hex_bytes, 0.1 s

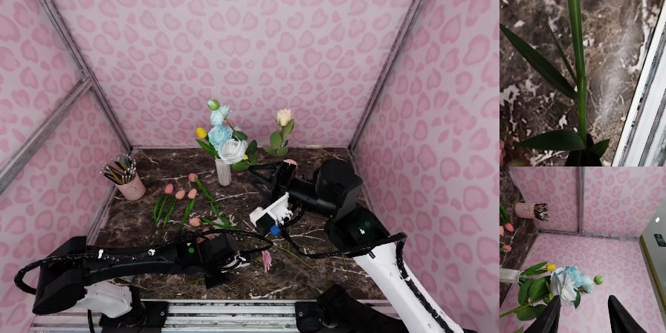R 7 435 337, -88 7 47, -9 -100 -3, 47. L -88 817 234, 30 95 8, 24 1 -97, 3. Camera 885, -1 76 65, 100 1 0

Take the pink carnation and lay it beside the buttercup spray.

80080080080080080079E81C7ED88C80280F7DFFFF
